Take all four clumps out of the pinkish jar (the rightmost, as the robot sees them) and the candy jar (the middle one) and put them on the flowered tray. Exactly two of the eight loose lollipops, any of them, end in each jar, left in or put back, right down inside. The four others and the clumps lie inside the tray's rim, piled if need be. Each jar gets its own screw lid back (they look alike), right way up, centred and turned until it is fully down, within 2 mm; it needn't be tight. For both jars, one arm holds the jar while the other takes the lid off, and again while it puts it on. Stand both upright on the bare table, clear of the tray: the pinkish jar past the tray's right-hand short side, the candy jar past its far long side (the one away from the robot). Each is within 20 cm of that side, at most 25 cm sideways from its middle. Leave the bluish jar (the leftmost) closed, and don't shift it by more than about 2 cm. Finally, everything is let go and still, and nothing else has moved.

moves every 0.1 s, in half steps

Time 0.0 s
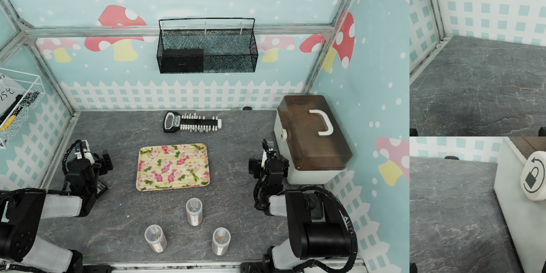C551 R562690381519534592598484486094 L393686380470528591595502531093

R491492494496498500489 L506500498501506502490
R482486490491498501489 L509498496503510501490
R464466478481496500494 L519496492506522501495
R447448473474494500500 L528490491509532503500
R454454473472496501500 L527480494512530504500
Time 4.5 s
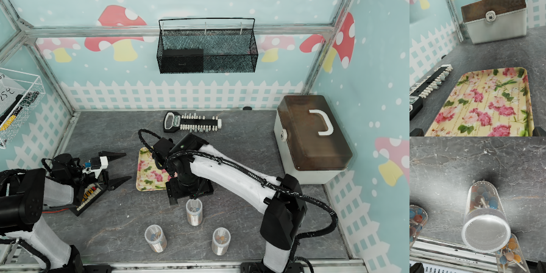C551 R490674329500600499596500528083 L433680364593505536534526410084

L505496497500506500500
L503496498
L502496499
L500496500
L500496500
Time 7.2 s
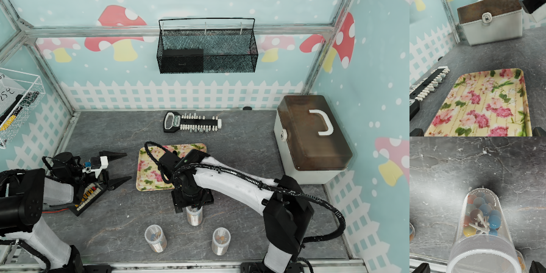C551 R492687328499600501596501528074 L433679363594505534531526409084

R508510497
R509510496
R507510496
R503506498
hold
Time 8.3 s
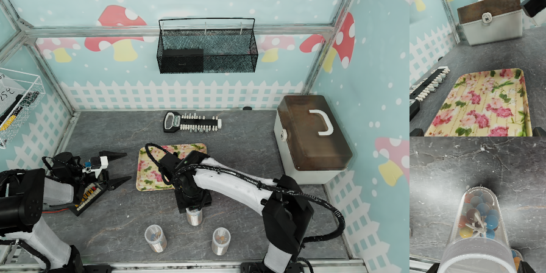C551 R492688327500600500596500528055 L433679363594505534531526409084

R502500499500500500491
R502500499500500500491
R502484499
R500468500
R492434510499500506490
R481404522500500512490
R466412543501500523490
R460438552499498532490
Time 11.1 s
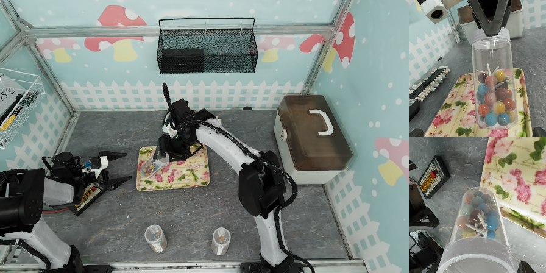C551 R463672365437578495575562524055 L433679363594505534532526409084

R469462525508498523490
R473460520509498521490
R477462515506498517490
R478462514508498516490
R478462514508498516490
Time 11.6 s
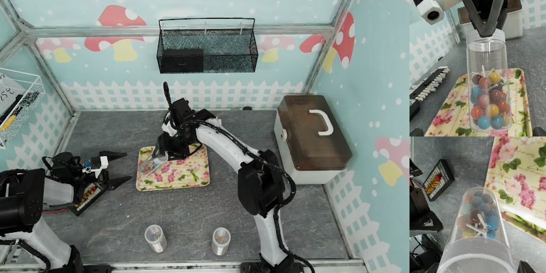C551 R462672366435576496573564524055 L433679363594505534532526409084

R480464513507498515490
R482466512507498515490
R488478508505498508490
R495490503
hold
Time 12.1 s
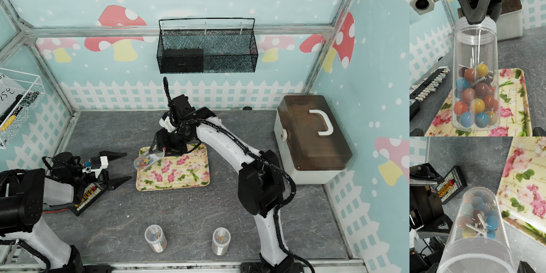C551 R459668368430572497569568527055 L433679363594505534532526409084

hold
hold
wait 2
L512500504
L524500511
L549500521
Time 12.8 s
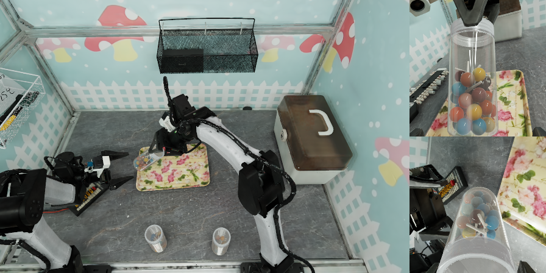C551 R459667368430572497568568527055 L436678363594505533530527409084

L566504531499498498500
L551506531
L544504538500494496500
L537500538501492497500
L529500534501492497500
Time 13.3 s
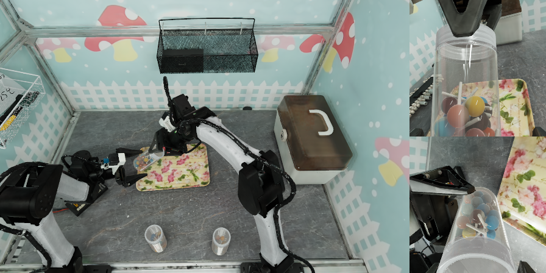C551 R459667368430572497568568527055 L447679367595504532529526408084

L526500526
L518502524
L510506522499496498482
L503506519499496498482
L500506514498498501490
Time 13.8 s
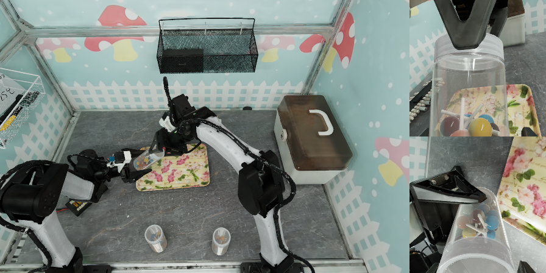C551 R459668368430572497569568527055 L451679368595503533531527409066

L500506512
L499506510
L499506510
L500506507500498500460
L500508504498498501460
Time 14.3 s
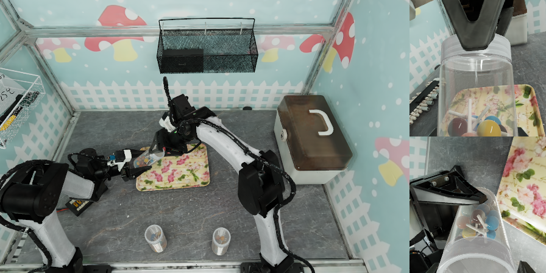C551 R459668368431572497569567527055 L451678370594503533531527409054

L499508503497500499460
L500506500497500499460
L500506500497500499460
R500496500528474503490
R500496500554446503490
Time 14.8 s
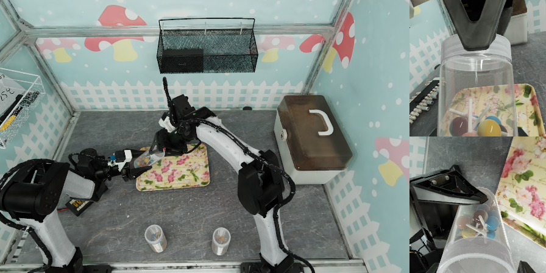C551 R459668368431572497567566534055 L451679370594503533531527409054

R500496500576424503490
R500496500589412504490
R500496500594406506490
R499494498599402505490
R499494498599400505490
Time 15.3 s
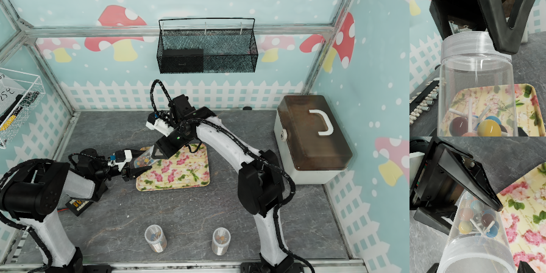C551 R460668368431573498533534588055 L451679370594503533531527409054

R498494497599400505490
R499492498597400506490
R498492497597400506490
R500490496570428505490
R501488494544454505490 L499496498
